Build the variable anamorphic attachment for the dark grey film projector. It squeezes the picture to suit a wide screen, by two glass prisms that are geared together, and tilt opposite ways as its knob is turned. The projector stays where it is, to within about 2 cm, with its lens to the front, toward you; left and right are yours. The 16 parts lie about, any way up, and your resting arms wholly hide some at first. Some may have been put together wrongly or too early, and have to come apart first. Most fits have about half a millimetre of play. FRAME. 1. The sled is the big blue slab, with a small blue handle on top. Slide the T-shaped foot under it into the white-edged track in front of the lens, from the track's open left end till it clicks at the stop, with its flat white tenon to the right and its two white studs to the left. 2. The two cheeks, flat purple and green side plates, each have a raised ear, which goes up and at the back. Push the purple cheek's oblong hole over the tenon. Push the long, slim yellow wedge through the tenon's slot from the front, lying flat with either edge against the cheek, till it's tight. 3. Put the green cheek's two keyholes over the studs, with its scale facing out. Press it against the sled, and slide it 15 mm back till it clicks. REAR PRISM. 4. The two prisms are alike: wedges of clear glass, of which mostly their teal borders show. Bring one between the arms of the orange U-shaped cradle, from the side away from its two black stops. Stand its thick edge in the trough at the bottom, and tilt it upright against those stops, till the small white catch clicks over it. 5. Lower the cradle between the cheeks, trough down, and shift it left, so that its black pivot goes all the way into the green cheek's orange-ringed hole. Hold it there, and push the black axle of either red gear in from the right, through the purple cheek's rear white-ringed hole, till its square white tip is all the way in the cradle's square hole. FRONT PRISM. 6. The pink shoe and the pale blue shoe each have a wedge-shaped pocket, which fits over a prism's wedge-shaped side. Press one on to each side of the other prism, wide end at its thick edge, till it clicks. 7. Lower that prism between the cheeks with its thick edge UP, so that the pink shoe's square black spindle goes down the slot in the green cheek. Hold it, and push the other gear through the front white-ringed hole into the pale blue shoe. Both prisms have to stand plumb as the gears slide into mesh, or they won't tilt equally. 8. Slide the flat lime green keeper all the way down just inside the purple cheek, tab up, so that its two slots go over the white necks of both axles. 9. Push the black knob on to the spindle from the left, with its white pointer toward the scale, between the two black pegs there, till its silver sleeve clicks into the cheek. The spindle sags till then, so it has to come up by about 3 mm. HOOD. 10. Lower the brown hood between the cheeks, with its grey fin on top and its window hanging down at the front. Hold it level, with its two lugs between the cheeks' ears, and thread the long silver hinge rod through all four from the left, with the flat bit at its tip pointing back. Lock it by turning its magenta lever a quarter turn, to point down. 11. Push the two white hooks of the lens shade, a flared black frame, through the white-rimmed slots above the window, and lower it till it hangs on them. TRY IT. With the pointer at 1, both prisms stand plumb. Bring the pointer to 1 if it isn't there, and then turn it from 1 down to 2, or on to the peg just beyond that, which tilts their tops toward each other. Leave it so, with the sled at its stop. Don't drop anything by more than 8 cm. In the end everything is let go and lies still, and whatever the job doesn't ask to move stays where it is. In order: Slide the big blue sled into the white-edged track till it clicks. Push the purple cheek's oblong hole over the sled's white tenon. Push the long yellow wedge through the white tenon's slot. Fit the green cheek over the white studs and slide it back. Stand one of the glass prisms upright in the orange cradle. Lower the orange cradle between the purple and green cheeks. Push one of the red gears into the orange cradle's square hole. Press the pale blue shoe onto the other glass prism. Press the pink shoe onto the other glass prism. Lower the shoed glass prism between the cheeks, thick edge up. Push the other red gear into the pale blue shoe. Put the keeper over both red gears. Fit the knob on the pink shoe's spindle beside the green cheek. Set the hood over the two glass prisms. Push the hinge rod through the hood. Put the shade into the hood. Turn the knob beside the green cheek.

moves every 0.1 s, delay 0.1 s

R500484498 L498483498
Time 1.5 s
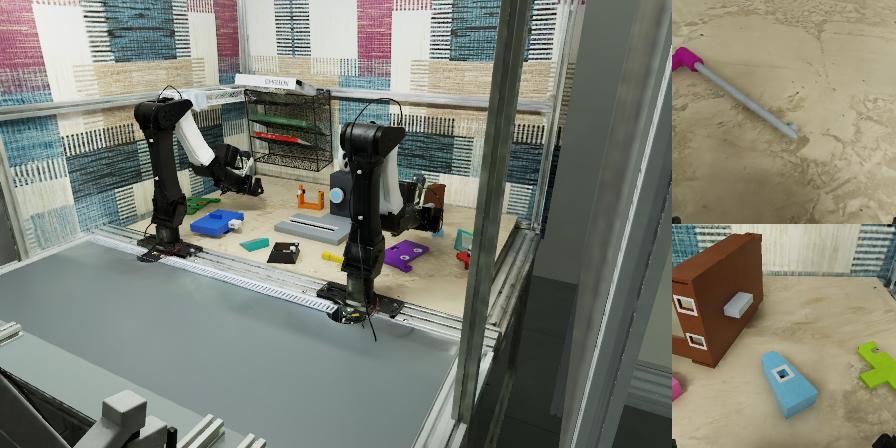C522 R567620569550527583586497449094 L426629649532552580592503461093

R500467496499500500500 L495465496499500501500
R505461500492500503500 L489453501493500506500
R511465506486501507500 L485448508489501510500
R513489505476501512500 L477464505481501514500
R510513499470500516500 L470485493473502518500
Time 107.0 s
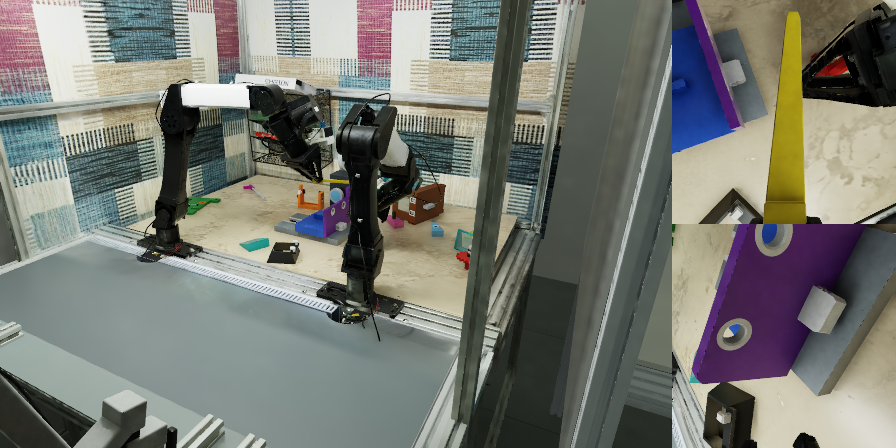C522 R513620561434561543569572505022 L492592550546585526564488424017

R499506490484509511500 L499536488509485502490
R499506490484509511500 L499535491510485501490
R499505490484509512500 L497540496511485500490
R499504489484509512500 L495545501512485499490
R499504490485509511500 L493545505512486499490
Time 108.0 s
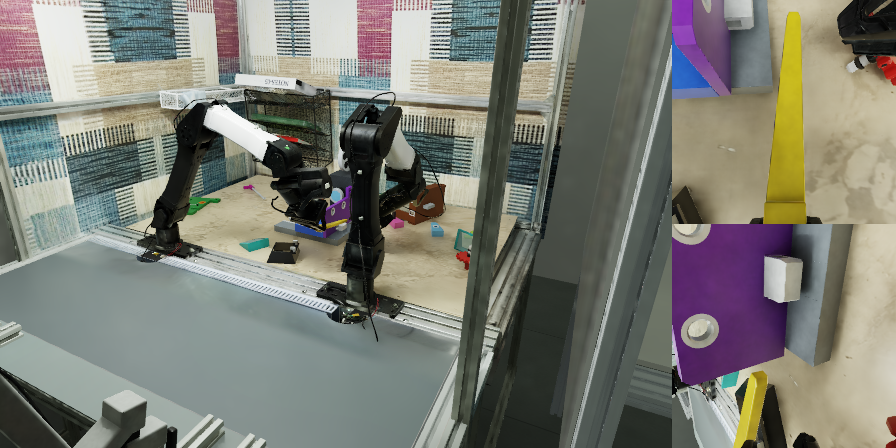C522 R515623558430560539554580475022 L493623541537578551583497444017

R497501496497501502500 L490520511509495499490
R497501496497501502500 L488522512509496500490
R498501496 L486523511510497502490
R498501497 L487520510509497503490
R499501498 L488516509509498503490
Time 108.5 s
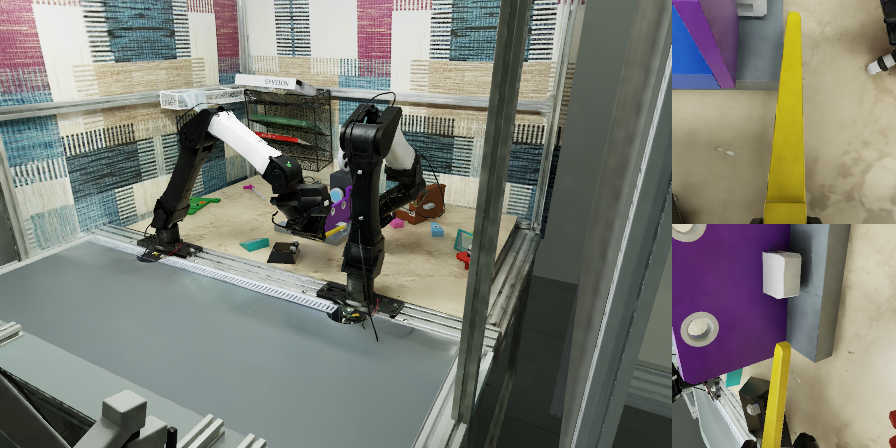C522 R514623557429559538553580473022 L493630543538574556586495449017

R499501498 L488512509508498503490
R499501498 L487512510508499504490
R499501499 L487513511508499504490
R499501499 L486515511508500505490
L486514511508500505490
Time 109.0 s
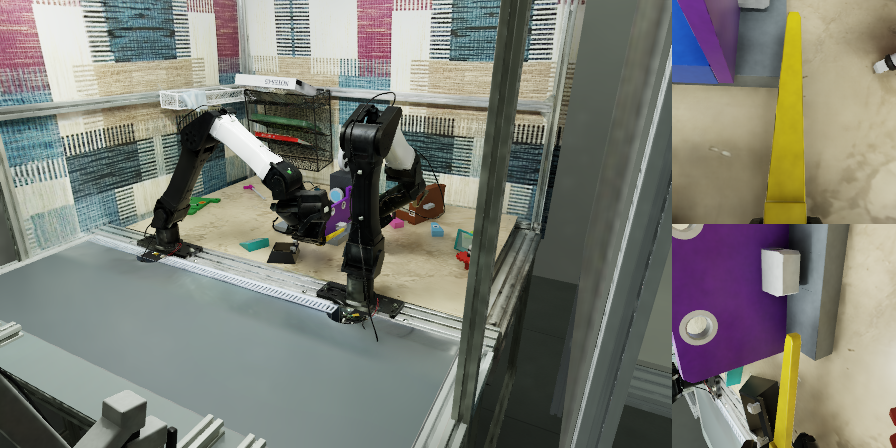C522 R514623557429559538552580472022 L493633543538573557587493451017

L487512511508500506490
L488508510507500506490
L488507510507500506490
L487506510507499506490
L487506510507499506490
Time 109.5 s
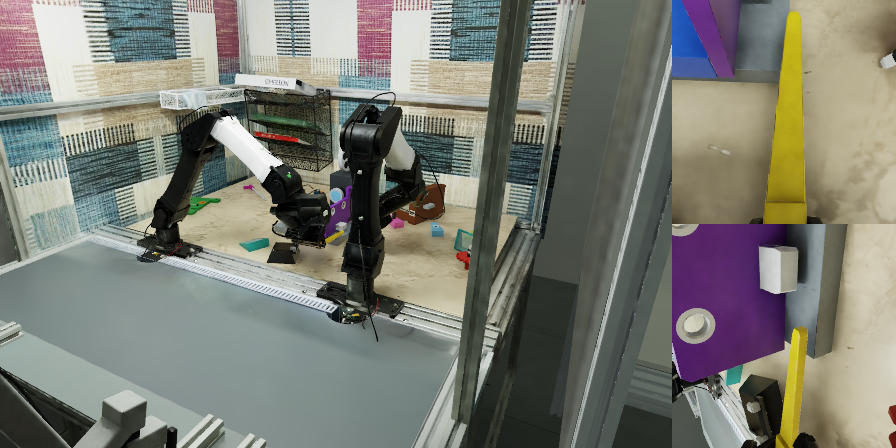C522 R514623557429559538552580472022 L493635543538572557587493451017

L488506510507500506490
L489504508506500505490
L493502505504500503490
L496500502
hold
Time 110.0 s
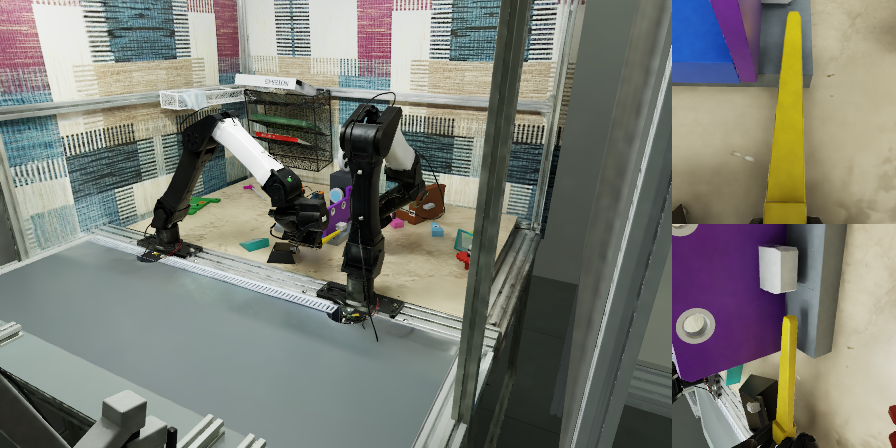C522 R514623557429559538552580472022 L490636546535570562587500451017

hold
hold
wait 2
L501499501500498500490
L501499503500495501490
L502498504500493501490
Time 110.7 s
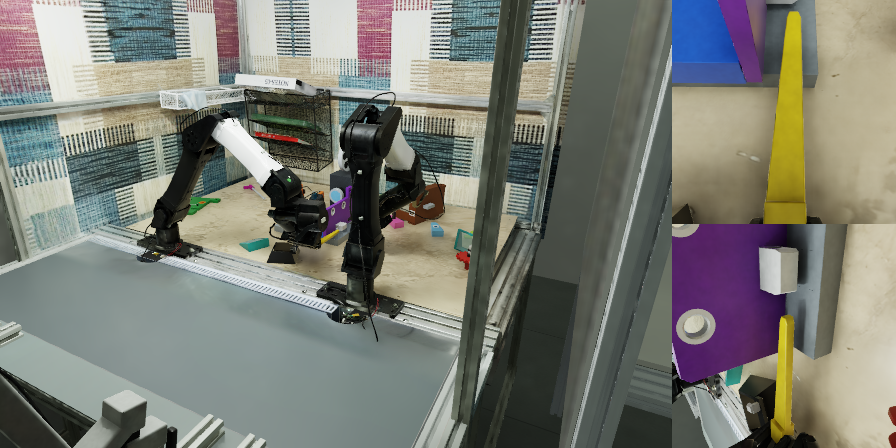C522 R514623557429559538552580472022 L489636546534570563587501451017

L505496505500492500490
L504494508500494500490
L503494511500496500490
L502495509
L504495508
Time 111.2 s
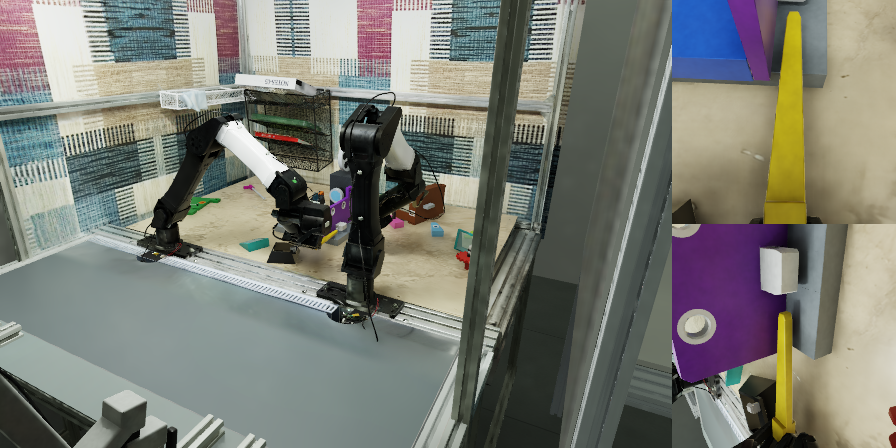C522 R514623557429559538552580472022 L489637546530570565590503456017

L504495506
L504495505
L504495505
L504495505
L504495504
L503496502
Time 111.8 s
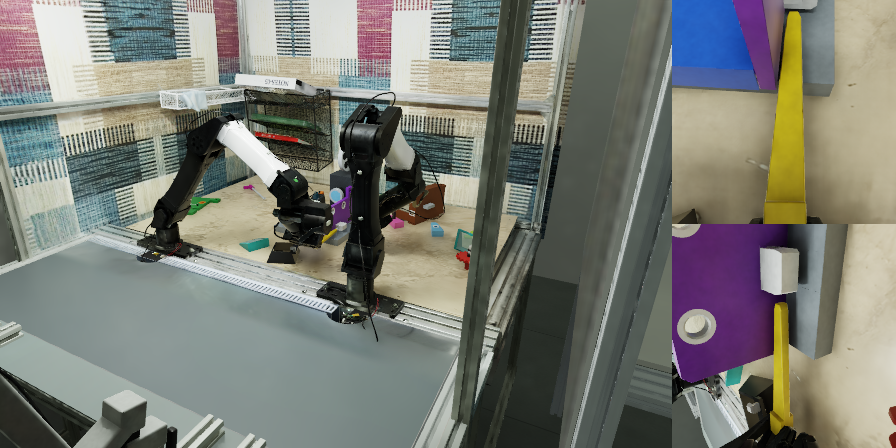C522 R514623557429559538552580472022 L490636548528570565590503457017

L502497500
L501498499
L501498499
hold
hold
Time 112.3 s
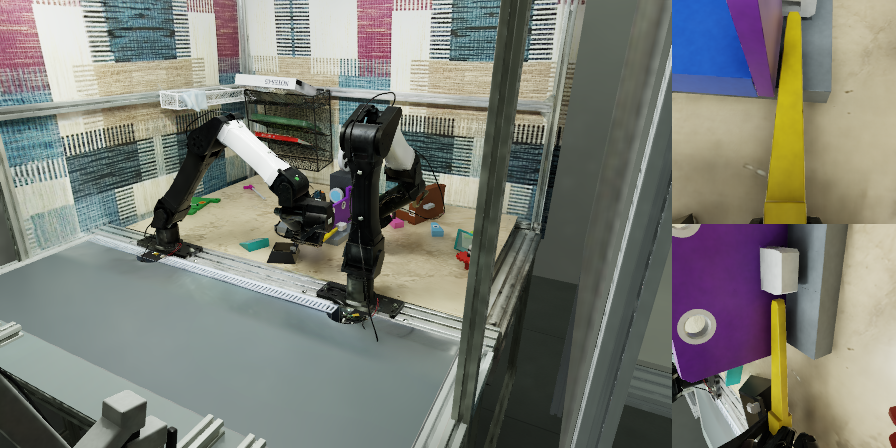C522 R514623557429559538552580472022 L490636548529570565590502457017

hold
hold
L500499501
L500499502500500499490
L500499502
L500499502
L500499502
L500499502
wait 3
L500498500
L500497500
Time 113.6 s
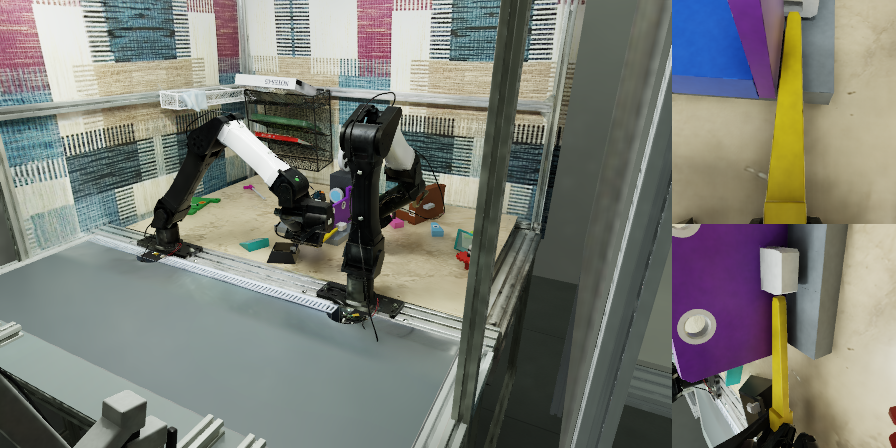C522 R514623557429559538552580472022 L490636549529570565590503457017

L500498500
hold
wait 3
L500501501
L501501503499500499490
L502501504
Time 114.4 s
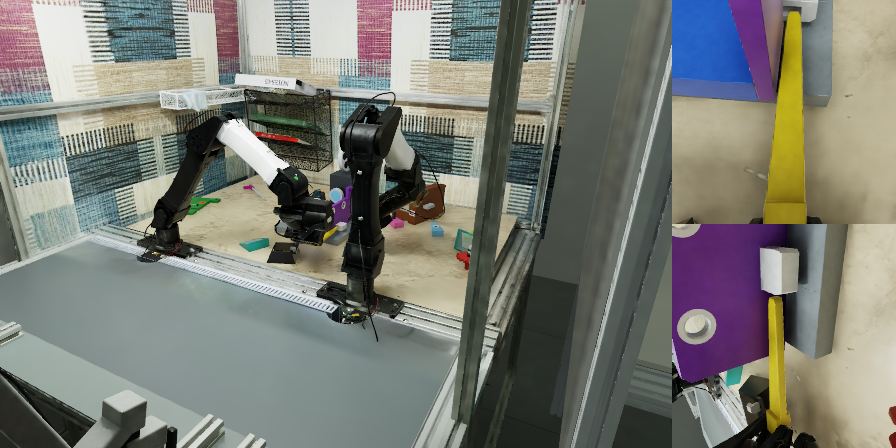C522 R514623557429559538552580472022 L490636549529570565590502457017

L502500504
L504498502
L503498502
L503499502
L503499502
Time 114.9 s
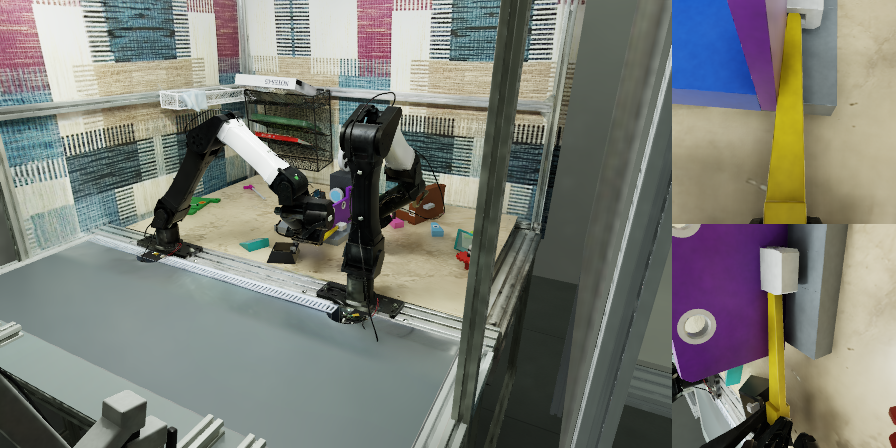C522 R514623557429559538552580472022 L491636551529570565591501458017

L503499502
L503499502
L503499501
L502499501
L501499500
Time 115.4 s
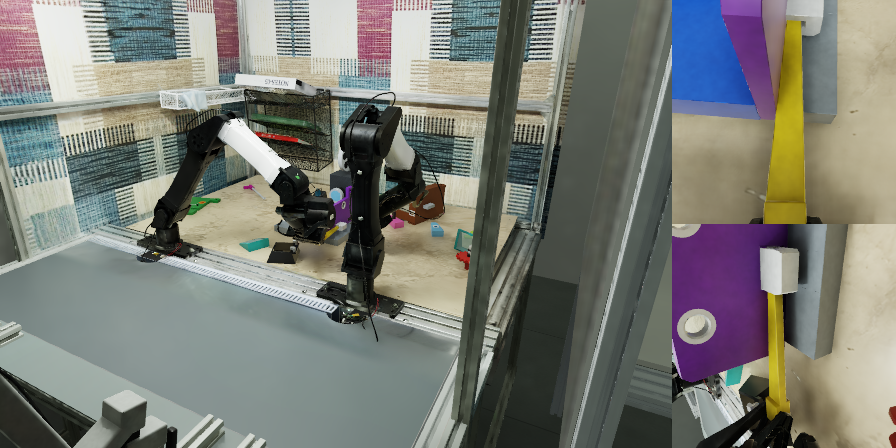C522 R514623557429559538552580472022 L491636552529570565591502458017

hold
hold
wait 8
L503500503
L504500507
L506500511
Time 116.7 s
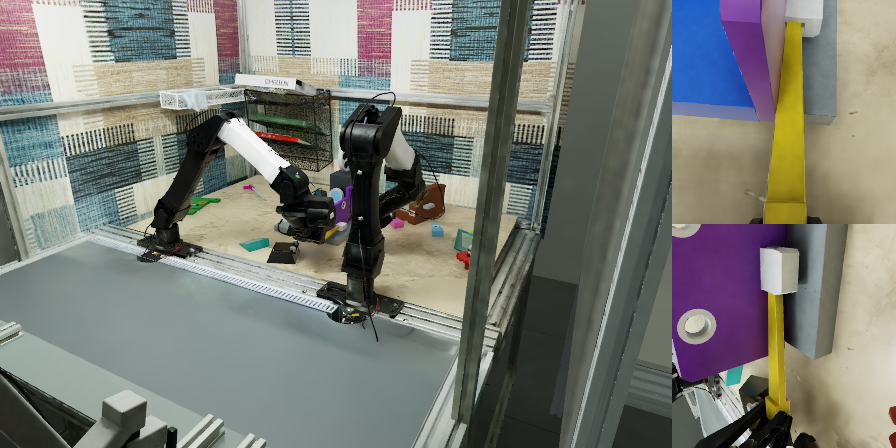C522 R514623557429559538552580472022 L492636552529570565590501457017

L506500513
L506500512
L506500512
L504500509
L504500508501500500490
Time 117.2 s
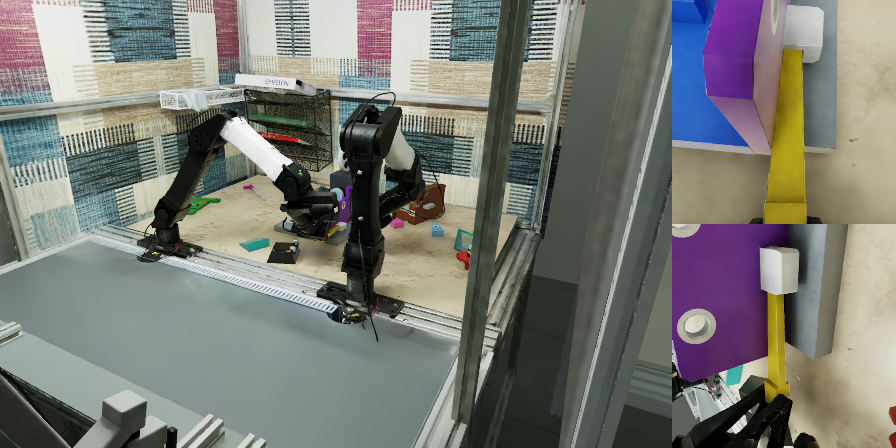C522 R514623557429559538552580472022 L494636557530571564591500458017

L503500508
L503500509
L504499510502499499490
L503498510
L503498510503498499490
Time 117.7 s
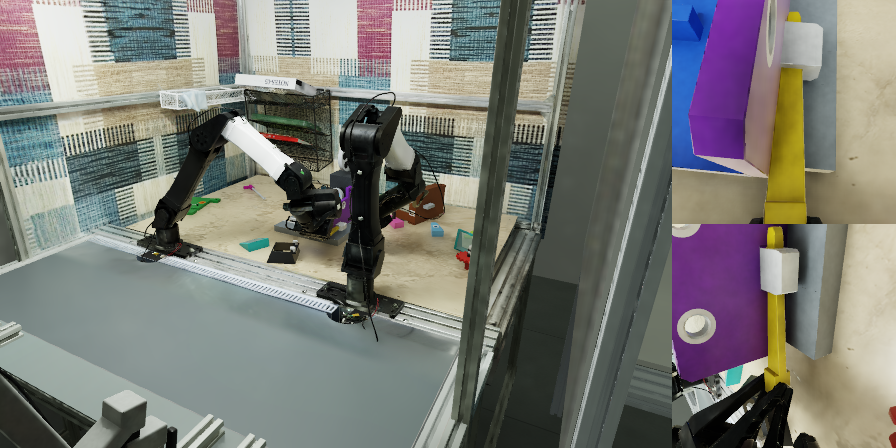C522 R514623557429559538552580472022 L495636559530571564591500458017

L502498509503498499490
L502498508503498499490
L502498508503498499490
L502498508503498499490
L502498508503498499490
L502498508503498499490
L502498508503498499490
L502498507503499499490
L501498507503499499490
L501498507
L501498506
L501498506
L501498506
L501498506
L501498505
L501498505
L501498505
L501498505
L501498505
L501498505
L501498505
L500499502502500500490
L499500500501500501490
L499501497501501501490
L498502496
L498502496501501501516
L498501497501501501516
